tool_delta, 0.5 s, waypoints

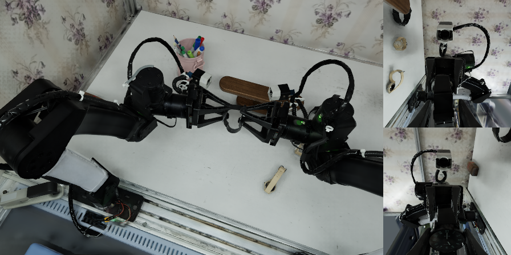R 122 526 333, -95 3 32, 4 100 0, 41. L 74 520 345, 99 1 -13, 1 -100 2, 35. Camera 714, -1 87 50, 100 1 0

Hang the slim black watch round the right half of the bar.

R506509483484503497495 L523496474507493517510
